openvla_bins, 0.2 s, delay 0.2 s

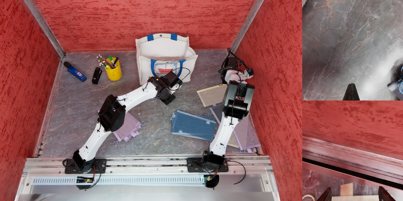R 511 -90 1107, 62 21 75, 27 85 -46, 61. L 95 -10 1057, 27 24 93, 64 68 -36, 0. Camera 982, -1 -47 -88

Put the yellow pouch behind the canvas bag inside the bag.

128 130 131 128 126 127 164 128 128 128 128 128 128 0
